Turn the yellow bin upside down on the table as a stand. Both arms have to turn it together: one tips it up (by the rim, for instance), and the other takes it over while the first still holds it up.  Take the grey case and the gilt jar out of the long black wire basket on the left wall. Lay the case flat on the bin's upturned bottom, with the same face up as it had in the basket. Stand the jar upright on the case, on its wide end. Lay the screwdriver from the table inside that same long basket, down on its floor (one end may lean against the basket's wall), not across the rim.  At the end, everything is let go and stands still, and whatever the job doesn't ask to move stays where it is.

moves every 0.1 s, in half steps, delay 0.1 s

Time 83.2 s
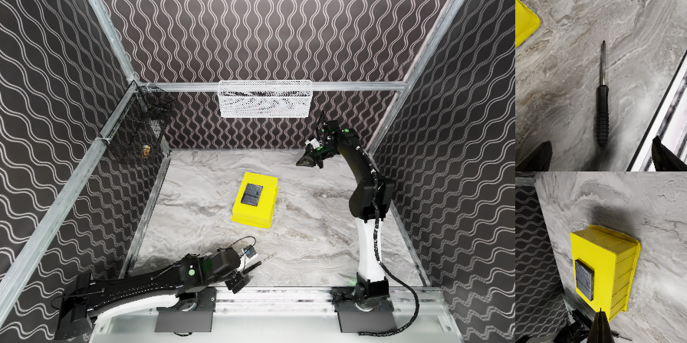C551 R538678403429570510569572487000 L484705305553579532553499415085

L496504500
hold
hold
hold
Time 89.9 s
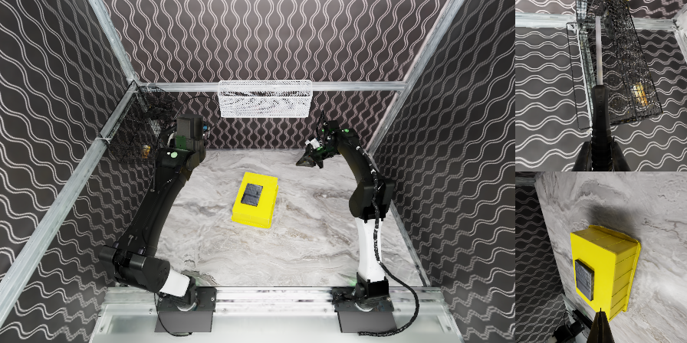C551 R538678403429570510569572487000 L420614382429526565520597484016

L455464493469478544490
L456462495469480541490
L457456496471480540490
L458454494470478538490
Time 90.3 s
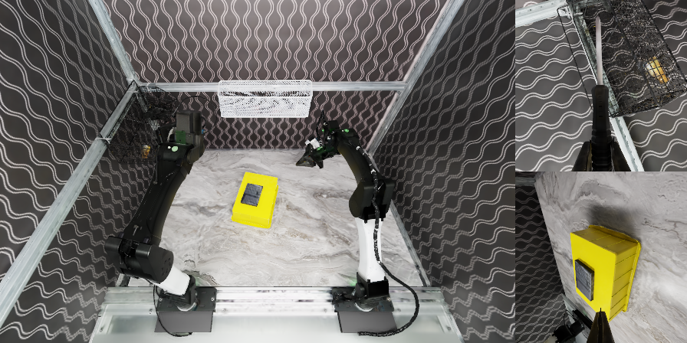C551 R538678403429570510569572487000 L415613383419522555501594465016

L461454494470478538490
L463460495468480535490
L465466494465480531490
L471470495462482526490
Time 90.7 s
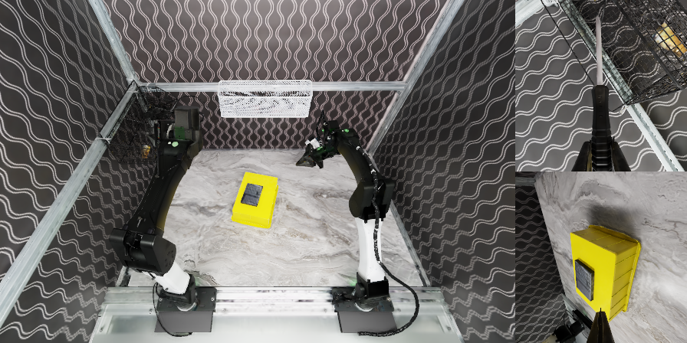C551 R538678403429570510569572487000 L410611384413517546488584447016

L473474496461484525490
L474482493456484523490
L474490488450484522490
L475490490449484521490
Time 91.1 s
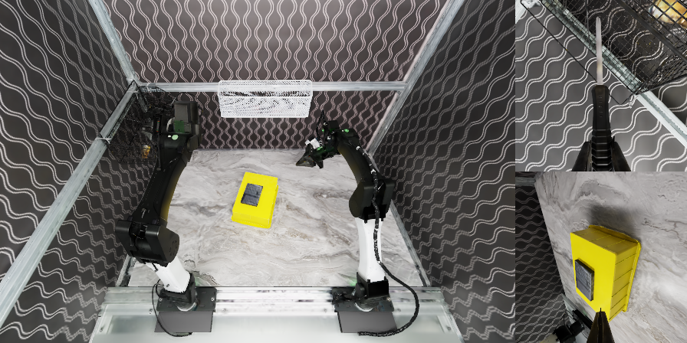C551 R538678403429570510569572487000 L407609386409515538482569430016

L475492490446484520490
L475496487446486520490
L474498486447486517490
L478498483456488516490
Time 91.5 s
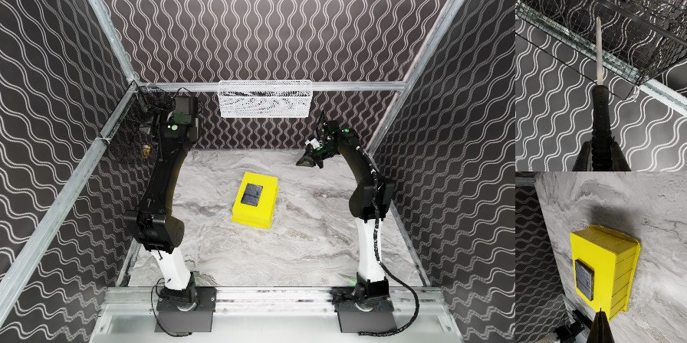C551 R538678403429570510569572487000 L405610388406516531480549415016

L482494483466488514490
L487494480476490511490
L489488483486492509490
L490488485494492506490
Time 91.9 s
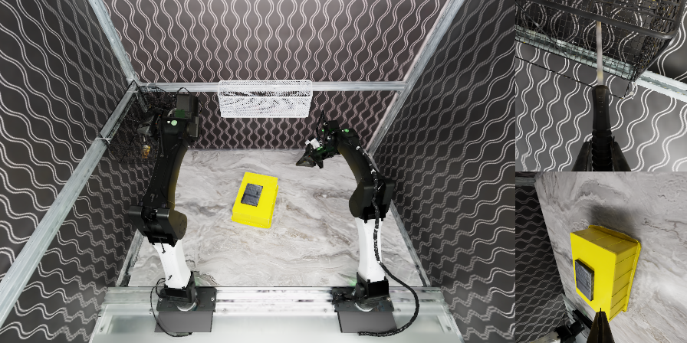C551 R538678403429570510569572487000 L403611388405517527480534408016

L490490485497492507490
L490488485499492506490
L490488488502492506490
L491488489500494504490
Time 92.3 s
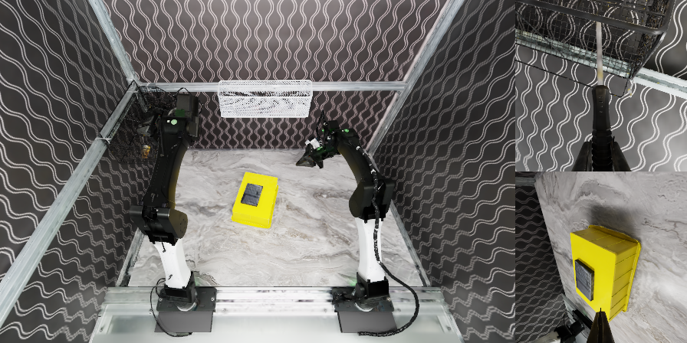C551 R538678403429570510569572487000 L403610387405517525481531407016

L496492493
L498494497
hold
hold
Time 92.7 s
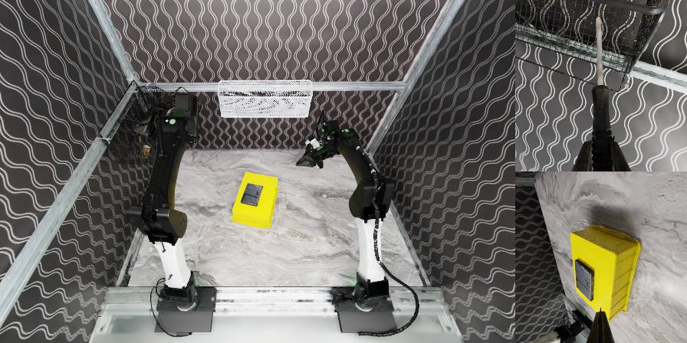C551 R538678403429570510569572487000 L402609386404515523482531406016

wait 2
L504504495495500503490
L508506490487500506490
L514508481479500508490
L518502472474500512490
L516500476478500509490
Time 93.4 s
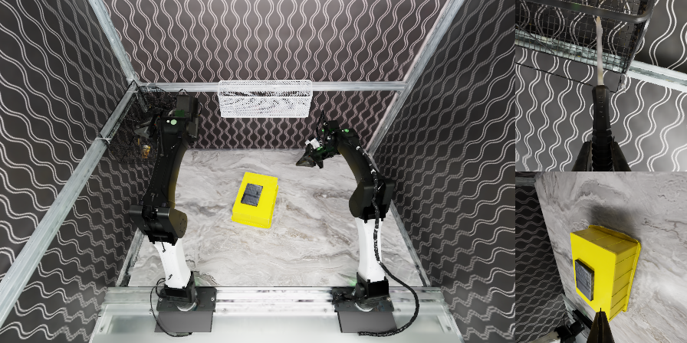C551 R538678403429570510569572487000 L402610385403514521483525405016

L514500481483500506490
L507512493482500505490
L508524505481500503490
L508542516473502503490
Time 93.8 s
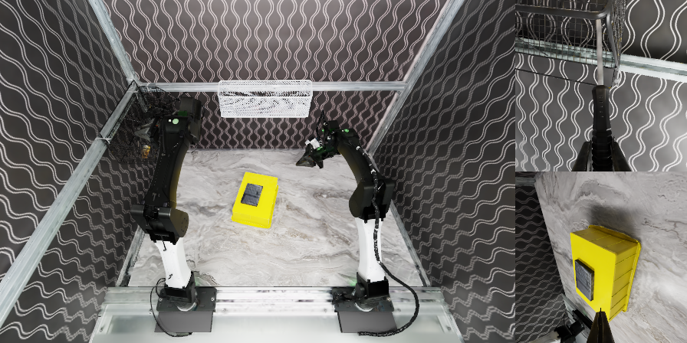C551 R538678403429570510569572487000 L403611383403512519483516403016

L509548522471502502490
L507544519473502503490
L507540515477500501490
L506536510480500498490
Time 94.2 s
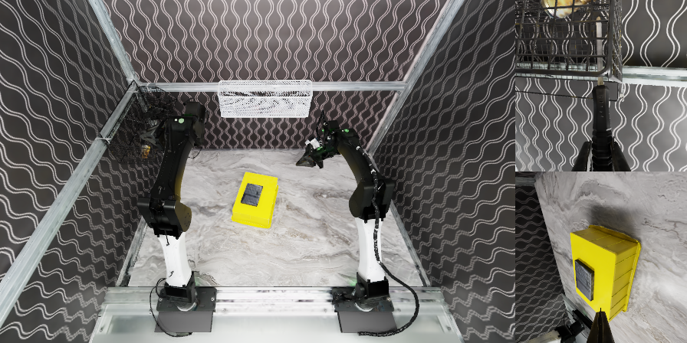C551 R538678403429570510569572487000 L404618386402513518483503402016

L504536510483498499490
L504530502486498497490
L503520498489500498490
L503510493495500496490
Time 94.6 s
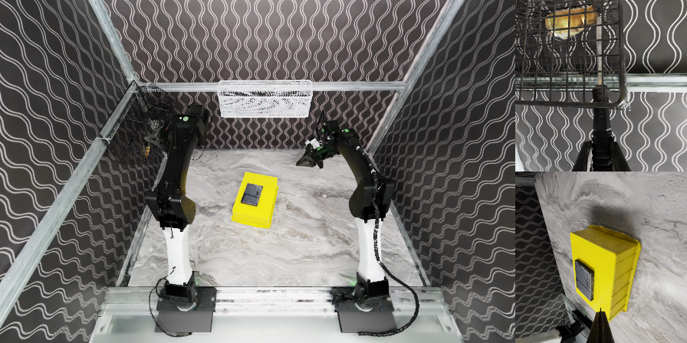C551 R538678403429570510569572487000 L404622389402514516484497401016

L501506490498502494490
L495502492504504488490
L489502490510506482490
L483488485519508478490
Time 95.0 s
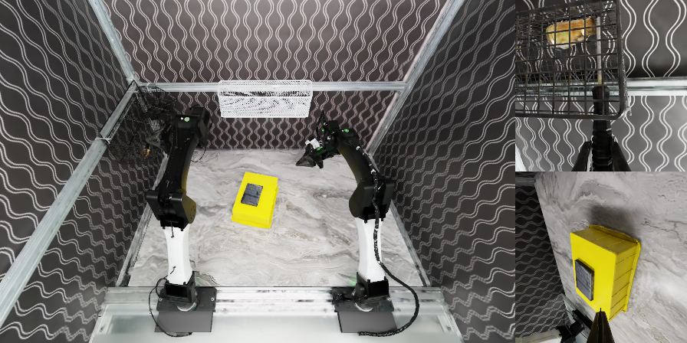C551 R538678403429570510569572487000 L404624389402515515484495401016

L479484485523508473490
L487486491519508478490
L491490501518508479490
L492496503514510481490
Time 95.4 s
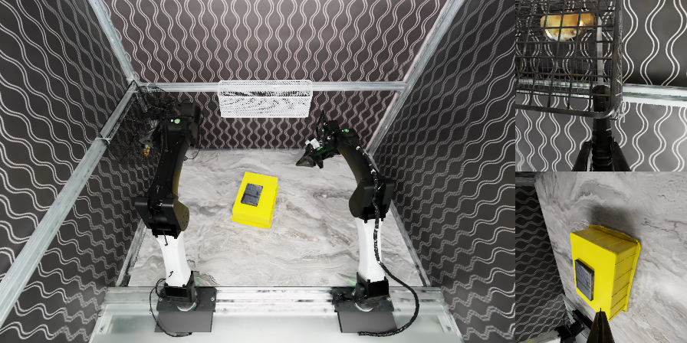C551 R538678403429570510569572487000 L400622387404522518483506402016

L493496500514508481490
L490490495517508482490
L491490496516508480490
L496492498514508484490
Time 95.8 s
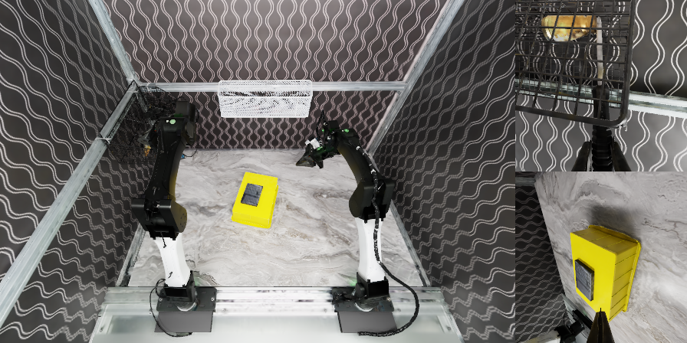C551 R538678403429570510569572487000 L398623388406527520483513402016

L501492497510508486490
L505492497508508490490
L507492496506506491490
L507492496505506492490
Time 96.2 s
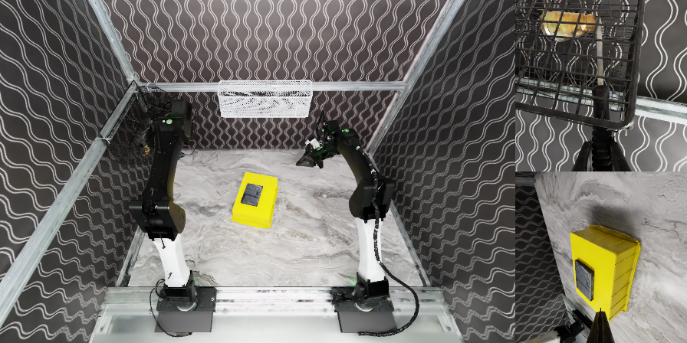C551 R538678403429570510569572487000 L397622388407529521483516403016

L506492494505506492490
L506492494505506492490
L504494495504504495490
L501496494
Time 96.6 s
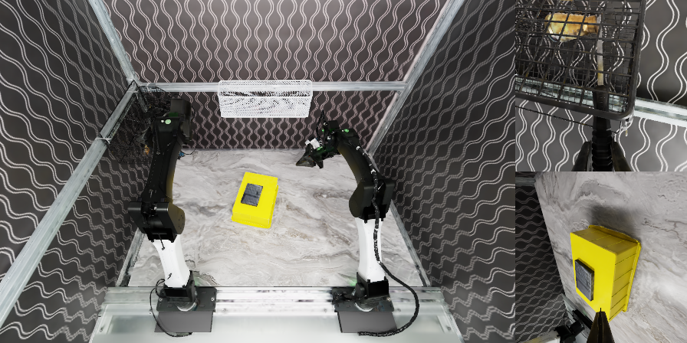C551 R538678403429570510569572487000 L397622388408531524481519404016

hold
hold
hold
hold
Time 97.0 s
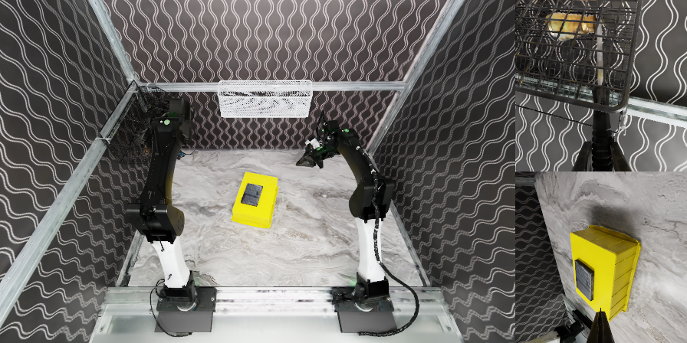C551 R538678403429570510569572487000 L398622387409532525481519404016

hold
hold
hold
L496498505503500498490
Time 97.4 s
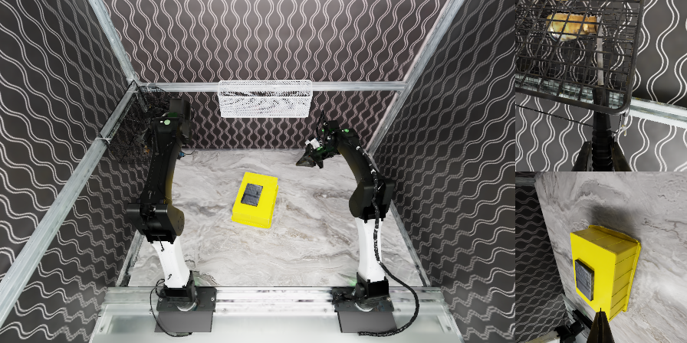C551 R538678403429570510569572487000 L398622388409532525481520404016

L494496509507500496490
L492498514512502492490
L488498519515502490490
L491500523515504490490
L493502523515504490490
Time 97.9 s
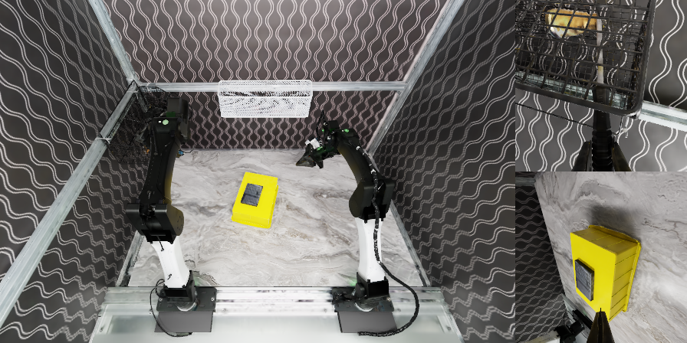C551 R538678403429570510569572487000 L396621389409533526481524405016

L496502527515506490490
L497504521509504492490
L498506515506504494490
L500504512504504495490
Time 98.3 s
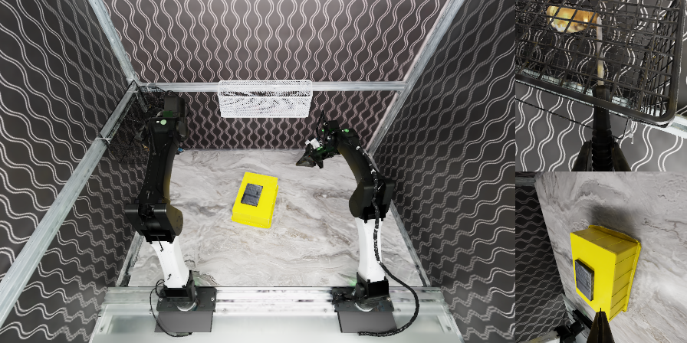C551 R538678403429570510569572487000 L395621391410533529481529406016

L500504512504502495490
L499506510
L500506507
L500504507
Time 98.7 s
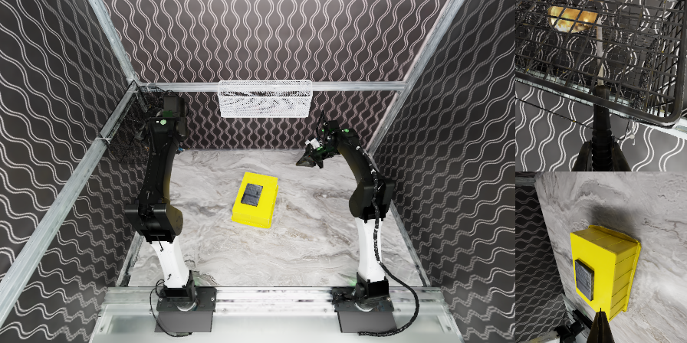C551 R538678403429570510569572487000 L396621391411534529481530407016

L500504507
L499504506
L499510506
L499512506
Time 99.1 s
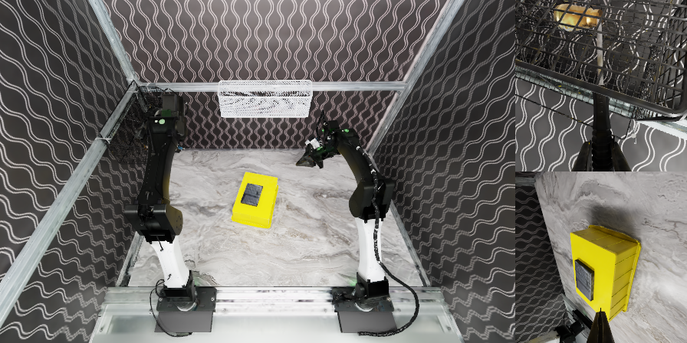C551 R538678403429570510569572487000 L395620391411534531480532407016

L500510504
L500504500
hold
L501498497
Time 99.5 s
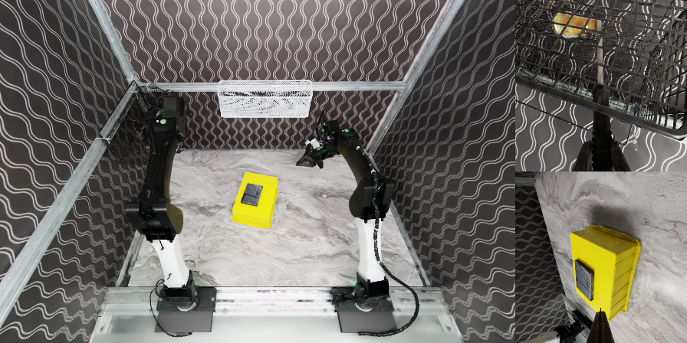C551 R538678403429570510569572487000 L395622392411535530481531407016

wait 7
L501492494
L502488492502500503490
L506468484509498506490
L509448477515498509490
L506428472526496507490
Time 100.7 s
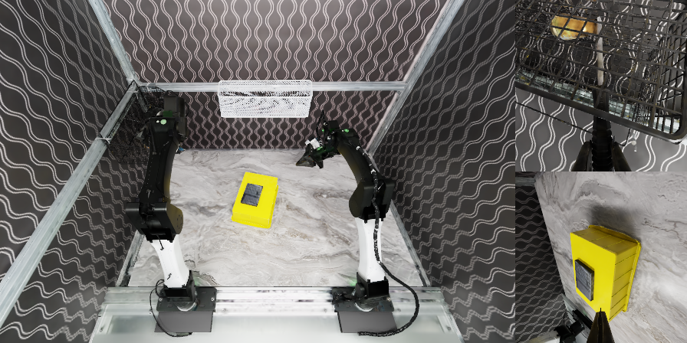C551 R538678403429570510569572487000 L395622392411535530481531407016

L506420472537496505490
L498438489542496495490
L493460507548496486490
L487484525549496476490
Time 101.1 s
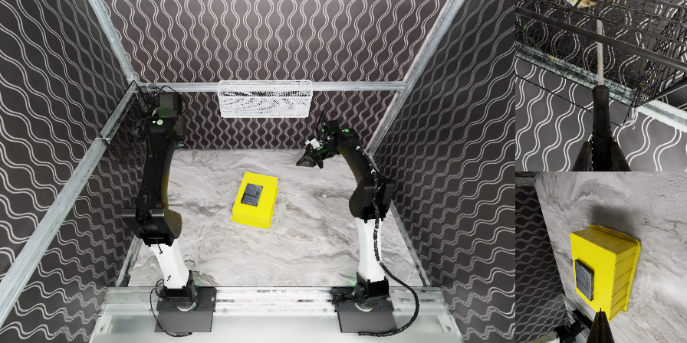C551 R538678403429570510569572487000 L396614390410530533482543411016

L483500537552498470490
L481512545551498465490
L484528550546500461490
L488532555545500459490
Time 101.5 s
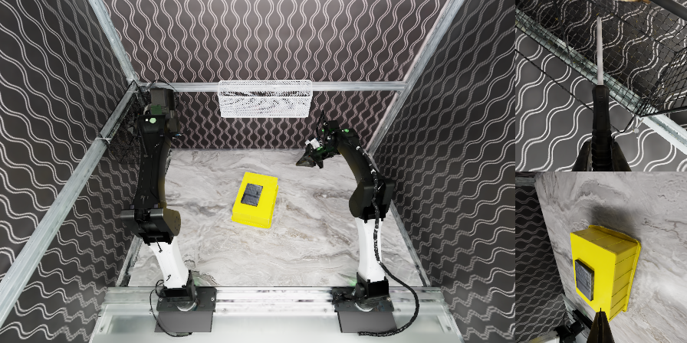C551 R538678403429570510569572487000 L392613392414534537492564424016

L489532554545500459490
L491534549544498458490
L490534547544498458490
L491532549543496456490
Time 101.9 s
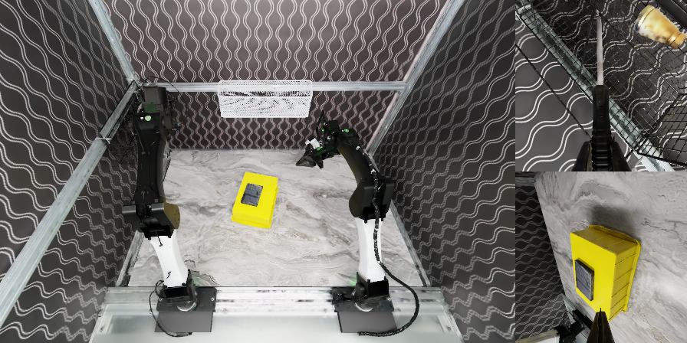C551 R538678403429570510569572487000 L389617398419541543507579439016

L491532549543496456490
L491532549543494456490
L490538544540494455490
L489538542539494454490
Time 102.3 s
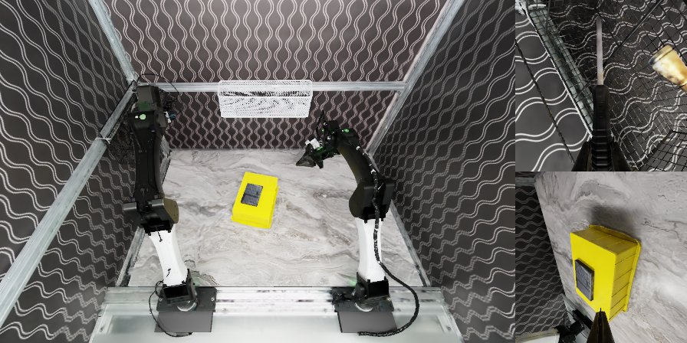C551 R538678403429570510569572487000 L386621403426547549526586456016

L489540538538492452490
L489540535537492453490
L488542534535490451490
L487544532533488451490
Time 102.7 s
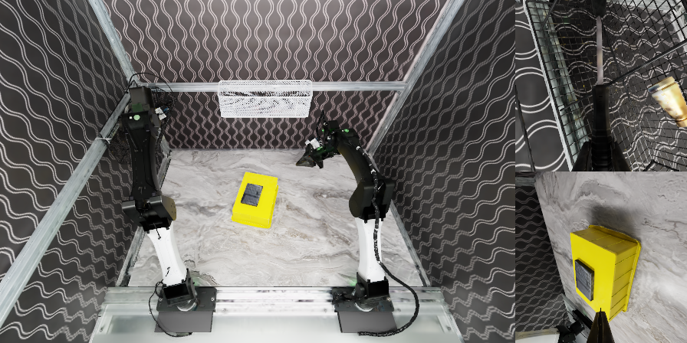C551 R538678403429570510569572487000 L383626406433553553546585473016

L486550535533488451490
L485552529528486451490
L486552523527486452490
L484546520526482455490
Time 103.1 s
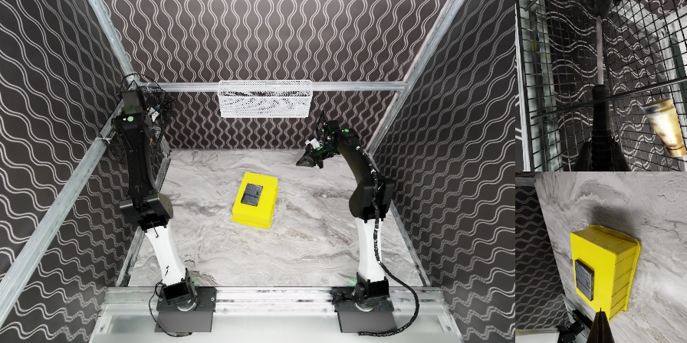C551 R538678403429570510569572487000 L379632408441560555566575489016

L483550518524482456490
L481556519520482457490
L482558521518482458490
L488542519516486469490
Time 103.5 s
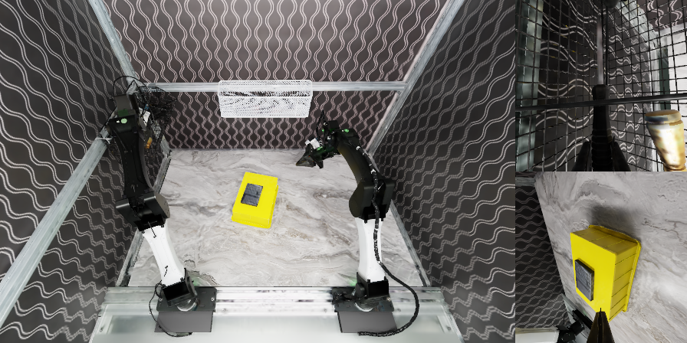C551 R538678403429570510569572487000 L375638408447565554579561505016

L495534518512490474490
L498526515510494479490
L495528515509494480490
L494526513506496484490
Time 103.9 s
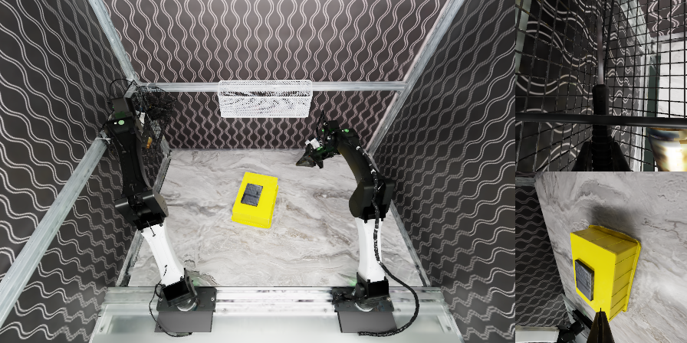C551 R538678403429570510569572487000 L373642409451568554585550513016

L495530515501498487490
L499534517499502491490
L499534517497504492490
L500528514498504494490
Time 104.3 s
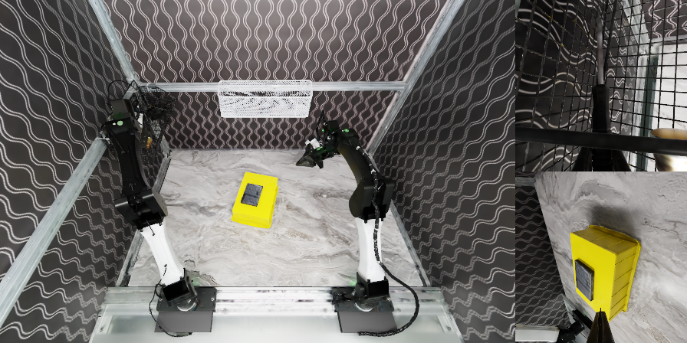C551 R538678403429570510569572487000 L373645409453570554587546516016

L500522514498504494490
L499520513500504496490
L499518513
L499514510
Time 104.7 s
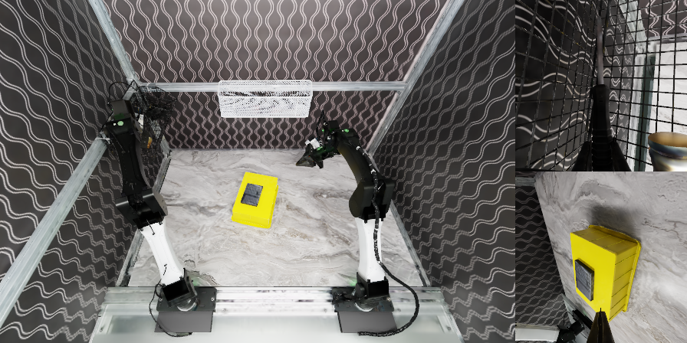C551 R538678403429570510569572487000 L373647410455571554588545515016

L499508510
L499508510
L499506510
L498502508
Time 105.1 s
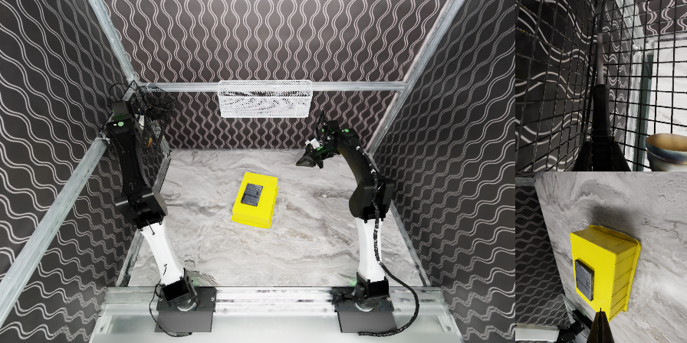C551 R538678403429570510569572487000 L373648410456572553589544514016

L500498507
L499498506
hold
hold
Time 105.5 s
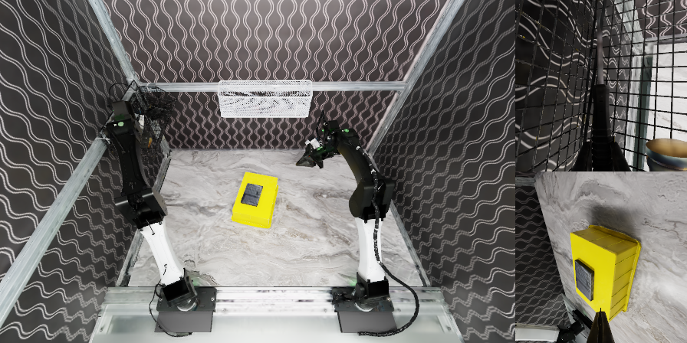C551 R538678403429570510569572487000 L373648411456572555589543514016

hold
L498502501500500500514
L498502501500500500514
L498502501500500500512
hold
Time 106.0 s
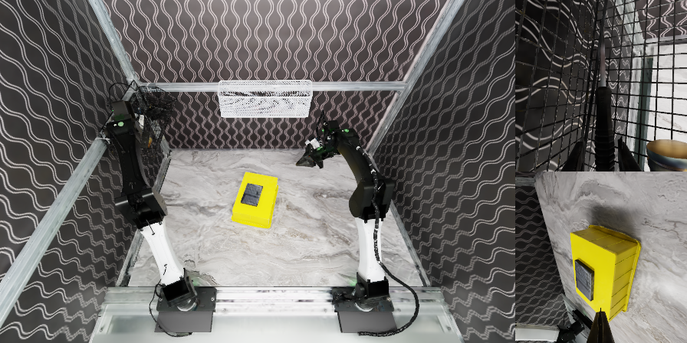C551 R538678403429570510569572487000 L372648411456571555589544514028

L501504497
L502504499
L502496499500500500500
L501488497502500503500
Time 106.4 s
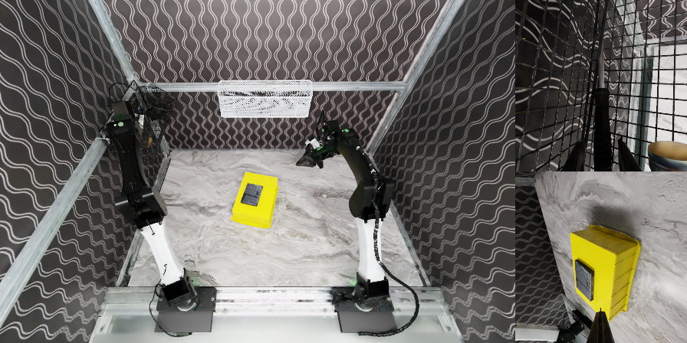C551 R538678403429570510569572487000 L372648411456571555589544514028

L503470498506498506500
L505454497511498510500
L513434494515500512500
L519414493517500515500
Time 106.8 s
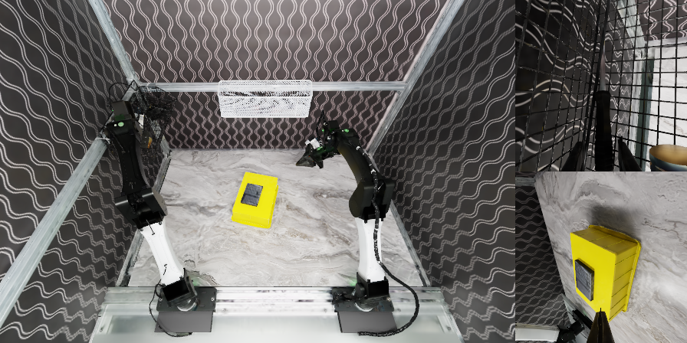C551 R538678403429570510569572487000 L372648412456570556589544515028

L524408489520502513500
L527404490521502510500
L531416490524504497500
L533430493524508485500
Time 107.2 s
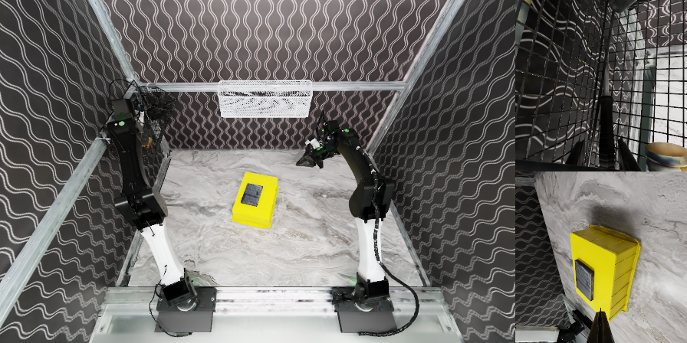C551 R538678403429570510569572487000 L373643413454566559587546516028

L541444493525510472500
L548448493526510467500
L546460490522510460500
L546464487521510458500
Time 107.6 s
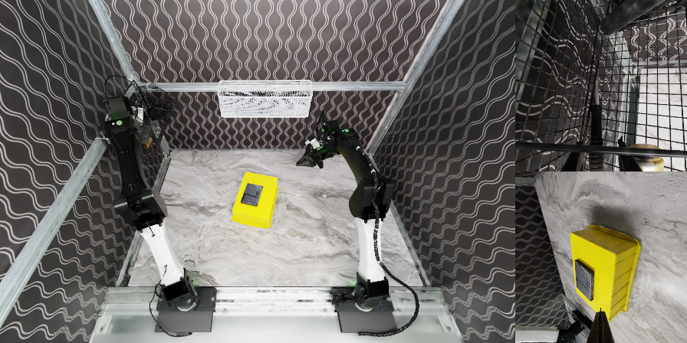C551 R538678403429570510569572487000 L377640414464566566593534516028

L545464485518508460500
L543466485515508464500
L536472482510504475500
L529474482506502484500
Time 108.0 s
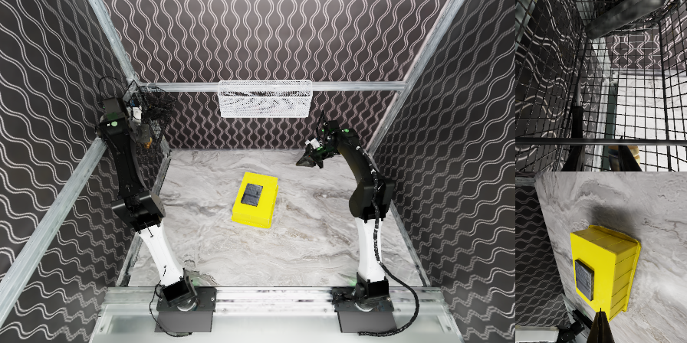C551 R538678403429570510569572487000 L381641415478567571598516514028

L521480482501500490500
L517472482504500495500
L515474483502500496500
L512486485
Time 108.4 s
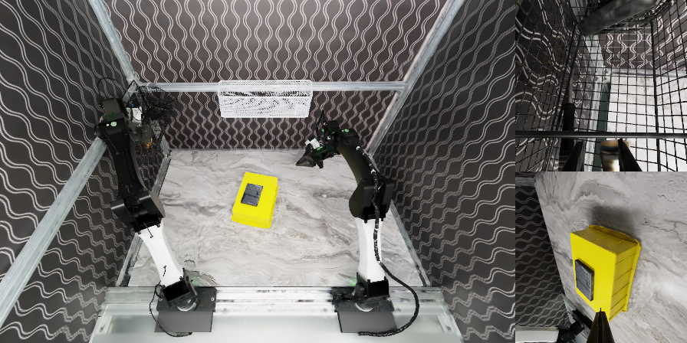C551 R538678403429570510569572487000 L382642414482568571598512514028

L512480485
L512480485
L510476486
L510476486
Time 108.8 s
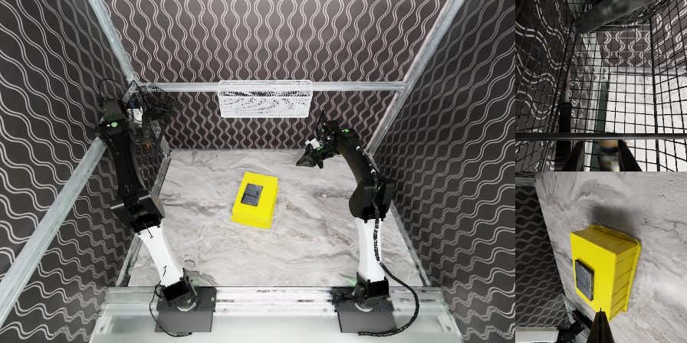C551 R538678403429570510569572487000 L383643414483569571599511513028

L509476485
L509476485
L509478485
L509478487
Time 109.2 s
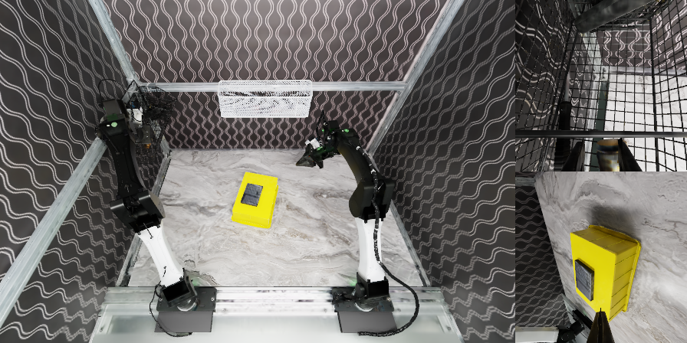C551 R538678403429570510569572487000 L383643414483569571599511513028

L506482491
L505492497
hold
hold
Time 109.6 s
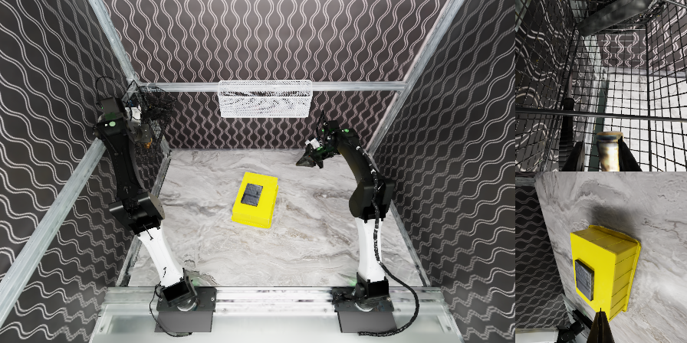C551 R538678403429570510569572487000 L384640412483568571598510514028

hold
L498502501497500499520
L498502501497500499520
L499500503500500500510
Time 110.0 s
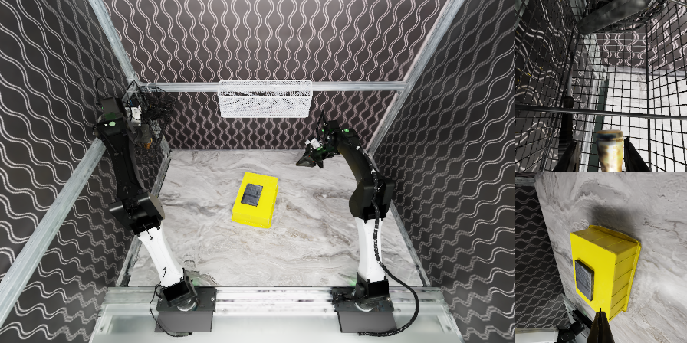C551 R538678403429570510569572487000 L384638411483568572598510514043

L496520509
L495530508493500497500
L495512508
L497512507
